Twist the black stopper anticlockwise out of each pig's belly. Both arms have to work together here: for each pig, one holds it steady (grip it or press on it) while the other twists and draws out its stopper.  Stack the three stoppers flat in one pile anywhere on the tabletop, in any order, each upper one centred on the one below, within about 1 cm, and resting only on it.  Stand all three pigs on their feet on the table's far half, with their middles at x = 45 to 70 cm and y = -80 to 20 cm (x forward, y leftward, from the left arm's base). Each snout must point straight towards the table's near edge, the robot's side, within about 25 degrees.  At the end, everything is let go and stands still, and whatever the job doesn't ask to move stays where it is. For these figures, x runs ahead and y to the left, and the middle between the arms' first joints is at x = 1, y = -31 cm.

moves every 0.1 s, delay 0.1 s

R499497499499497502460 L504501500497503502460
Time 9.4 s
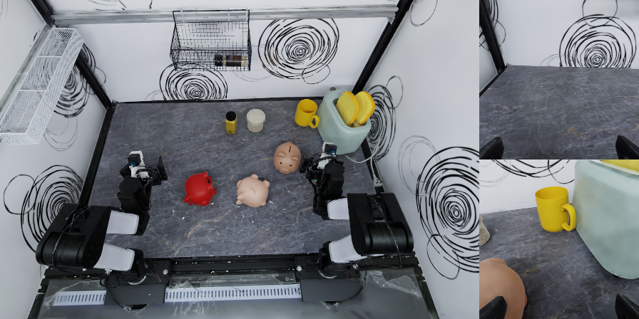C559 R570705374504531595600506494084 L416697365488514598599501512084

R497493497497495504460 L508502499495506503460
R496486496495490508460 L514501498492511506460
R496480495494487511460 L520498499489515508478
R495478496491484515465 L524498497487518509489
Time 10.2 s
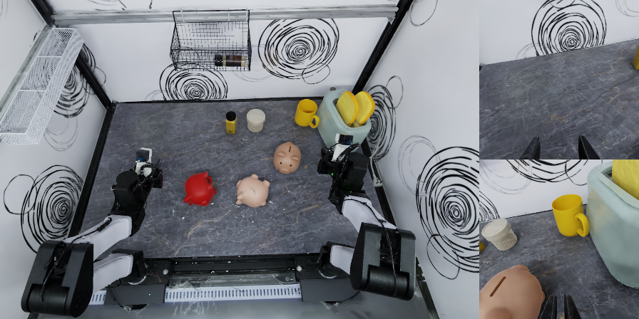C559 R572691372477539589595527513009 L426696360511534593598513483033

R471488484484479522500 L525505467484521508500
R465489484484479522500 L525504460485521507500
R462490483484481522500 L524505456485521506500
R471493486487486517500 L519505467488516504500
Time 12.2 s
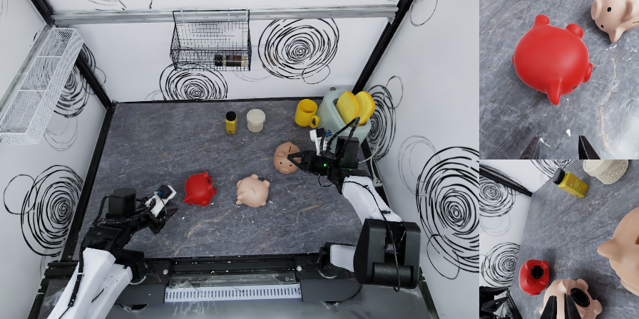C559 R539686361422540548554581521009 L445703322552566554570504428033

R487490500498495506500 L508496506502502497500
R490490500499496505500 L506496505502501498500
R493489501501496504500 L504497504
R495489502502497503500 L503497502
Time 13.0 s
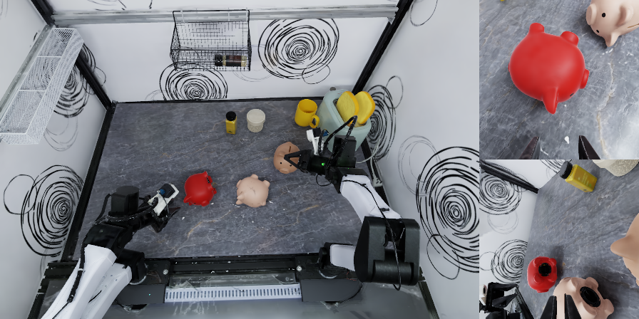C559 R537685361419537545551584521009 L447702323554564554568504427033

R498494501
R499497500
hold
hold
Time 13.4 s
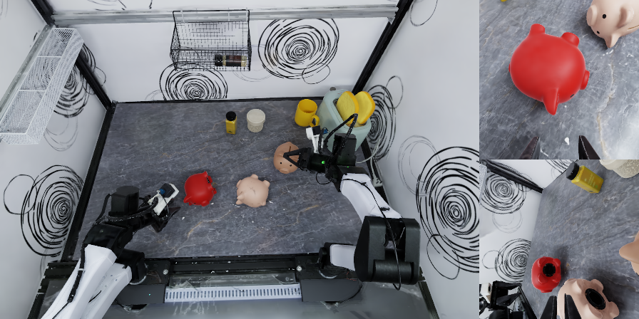C559 R536684361418536545549584523009 L447702323554564555569504427033

hold
L500504507500500499500
L500509513500500498500
L505515518
L510515519
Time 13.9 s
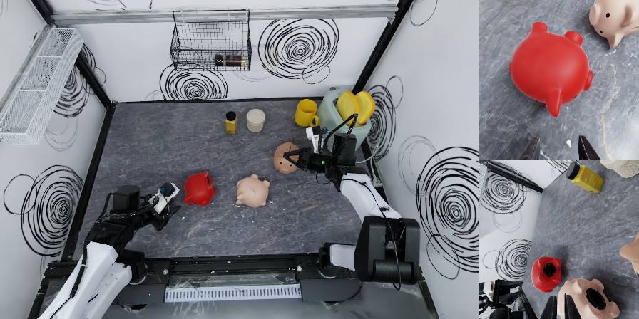C559 R536684361418536545549584523009 L446706326554565554570502428033

L510507516503502498500
L510502516505501498500
L509501516505499498500
L509504514504499499500
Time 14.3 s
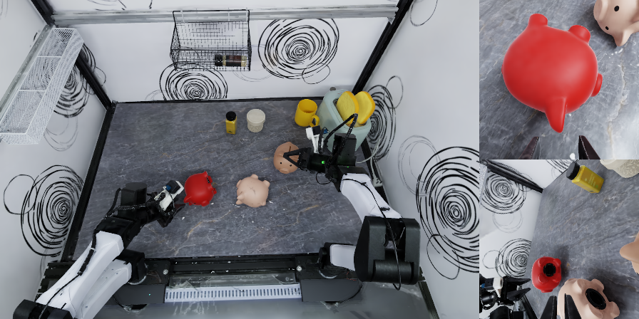C559 R536684361418536545549584523009 L450709329556564553568501427033

L507505513
L504501511503498499500
L503499510503498499500
L503501509
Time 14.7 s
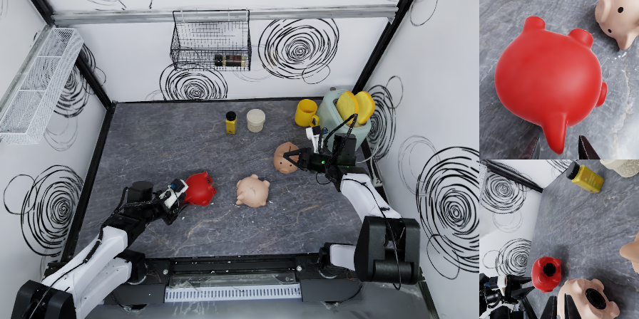C559 R536684361418536544549584522009 L452712332556563553568501427033

L504503508
L504505508
L503504507
L501502506
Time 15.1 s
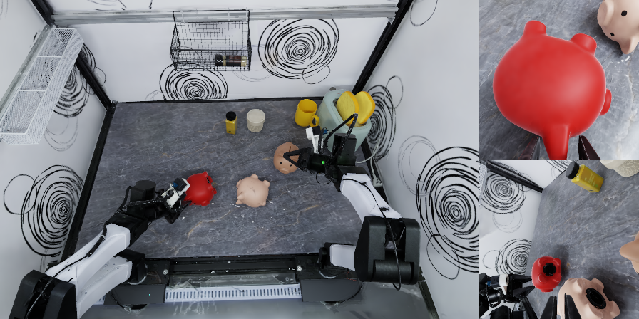C559 R536684361418536544549584522009 L453714333556564553568501427033

L500499505
L500499503
hold
hold
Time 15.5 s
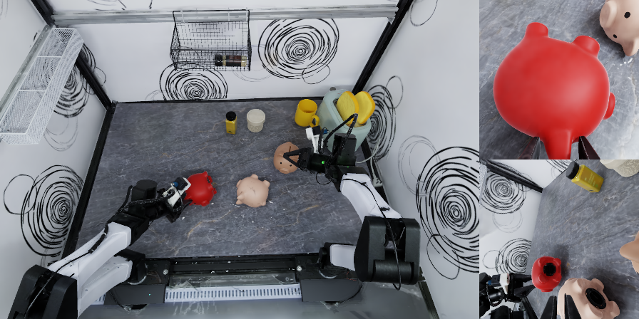C559 R536684361418536544549584522009 L454713334556562555569502427033

L499501501
hold
hold
hold
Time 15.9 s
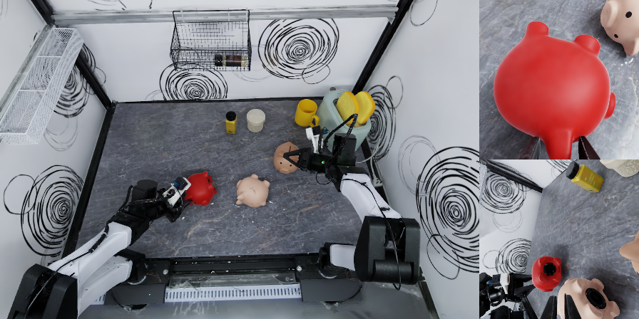C559 R536684361418536544549584522009 L453713334556562555569502427033

L499501500499500501467
L499501500499500501467
L500500500499500500480
L500500500499500500480
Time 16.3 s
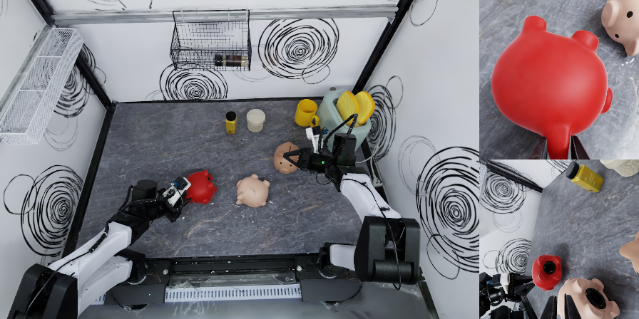C559 R536684361418536544549584522009 L453713334556562555569502428021

L500500500499500500480
R494499499498498501500 L500495499
R487497498496497502500 L500488499
R477493496492494504500 L500479499
R471490495490492506500 L500469501
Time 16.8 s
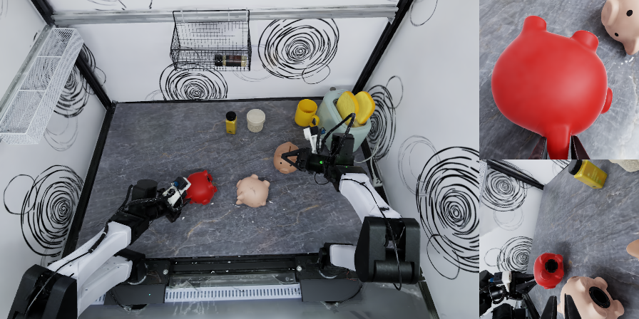C559 R533683360416536540547585522009 L453713333555565553569501428021

R469489494488492507500 L504456506503507499490
R469489492486492507500 L507449510503512498490
R477492493488494506500 L508458507503514498490
R478491494489494506500 L516463506502517497490
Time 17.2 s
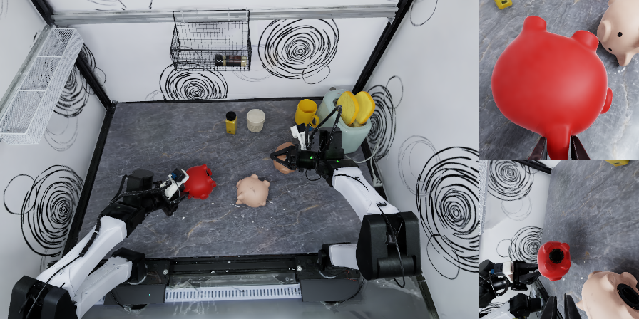C559 R523679358411536529542589517009 L453700338557564552566502425021

R477492494488494507500 L522467506501521497490
R478492494489494507500 L523468508502520496490
R477492494489493507500 L526462513505520494490
R476492495490493507500 L527461513506521493490
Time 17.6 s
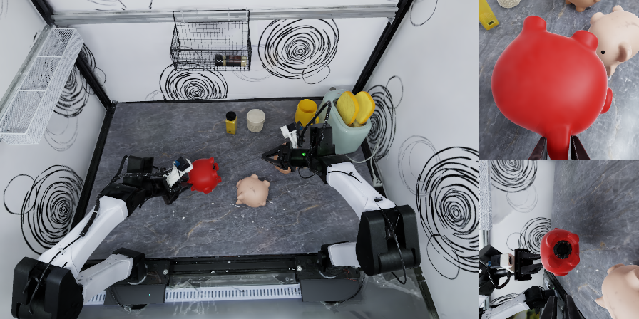C559 R516678356408535521537592509009 L458693341564565540553500415021

R477492497491493507500 L527463513505520493490
R475494498491493507500 L524465511506518493490
R475494500491493507500 L520470506505516493490
R476494500493493507500 L516474504504514493490
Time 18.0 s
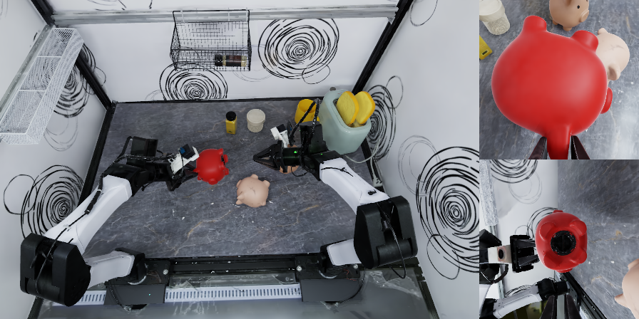C559 R508678354406532511533595501009 L463686347571562533541501409021

R479495501495495506500 L513479501504511493490
R483496502498496505500 L510483498504508494490
R486496503499497504500 L508485496503506495490
R488496504500498504500 L507486497503505495490
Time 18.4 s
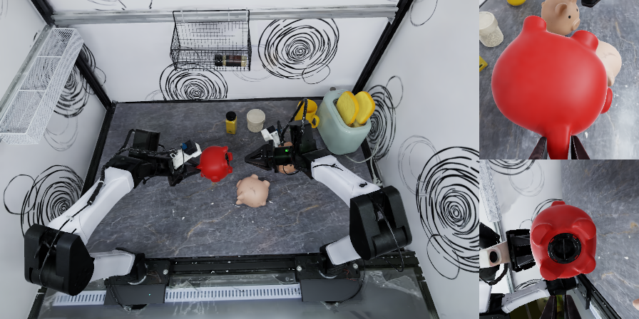C559 R503678354405530505530595496009 L465684348574561529536500407021

R490496504501498503500 L506486498503505495490
R490496504501499503500 L506485498504505495490
R490498504 L506487499503504496490
R490498504 L504490499502503497490
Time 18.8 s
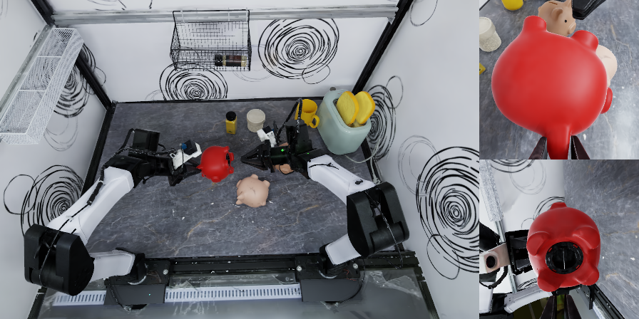C559 R500678354404528504528596495009 L466682348576559527533501406021

R493499504 L502494499
R496500505 L500498499
R499501505
R499502505
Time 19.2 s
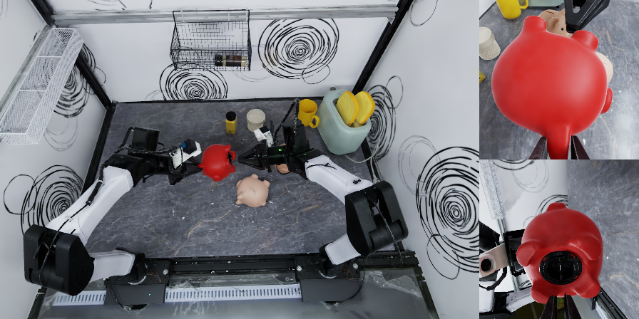C559 R498677353404527503527596496009 L467681348578557527531501405021

R500502505
R500502505
R500502504
R500501503
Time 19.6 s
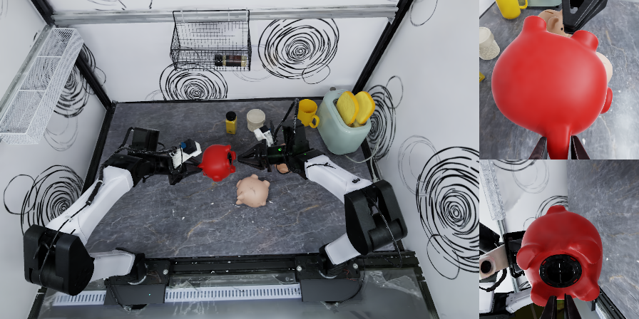C559 R498678354404527503527596496009 L467681347578557526531501405021

hold
hold
hold
hold
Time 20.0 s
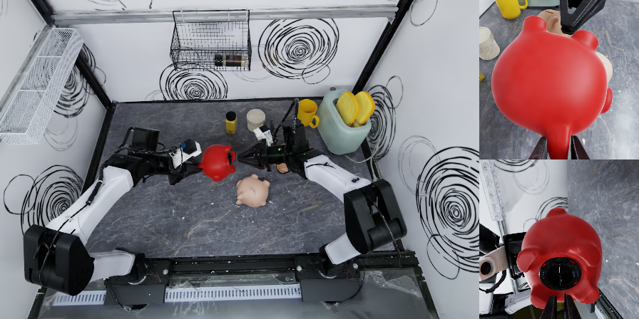C559 R498678355404527504527596496009 L467681347578557526531501405021

hold
R497501501501499500500
R495502502502498500500
R492502503503498501500
R490500503504497501500
R492497502505498501500
R492496501504498501500
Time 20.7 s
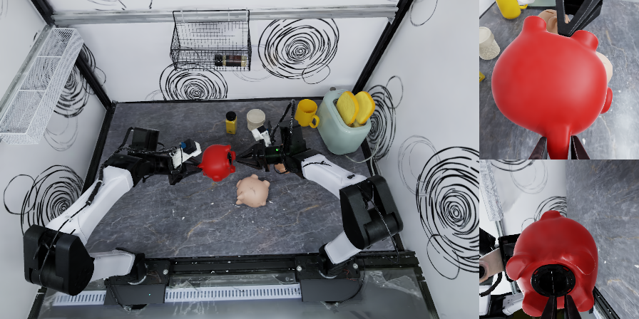C559 R496680355404527502527596497009 L467681347578557527531501405021

R492496501504499501500
R491497501503499501500
R491498501
R493498501
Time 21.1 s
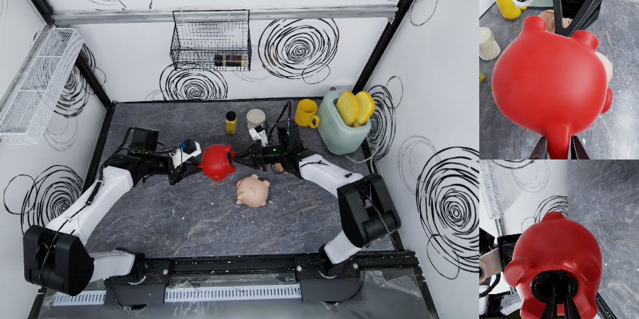C559 R494680355404526502526596499009 L467681347578557527531501405021

R496497501
R497497501
R498497500
R498497500
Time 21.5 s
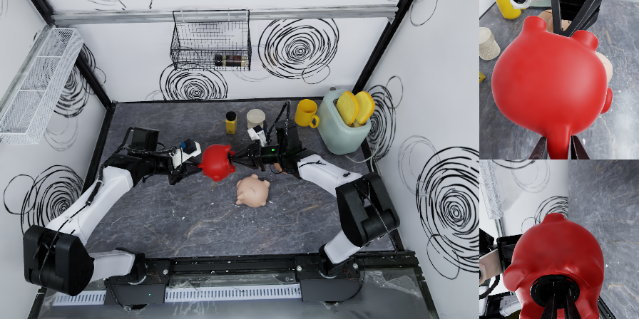C559 R493680355404526502526597500009 L467681347578557527531501405021

R498498500
R498498500
R499498500
hold
hold
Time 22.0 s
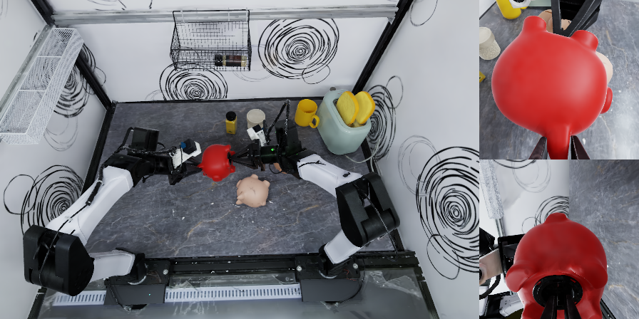C559 R493680355403526502526597501009 L467681348578557527532501405021

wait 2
R497500500
R495500500
R493501501
R493502502
R493502502
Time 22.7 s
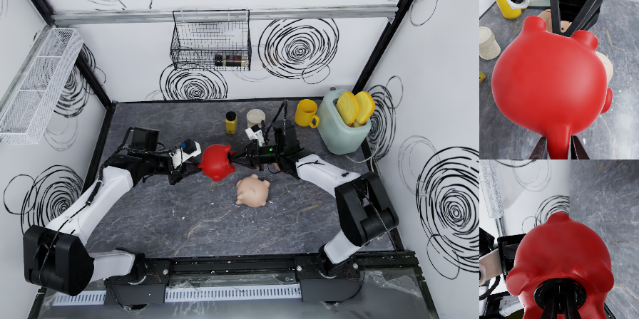C559 R491680355403526502526597501009 L467681348578557527532501405021

R494502502
R496500502
R498500502
hold
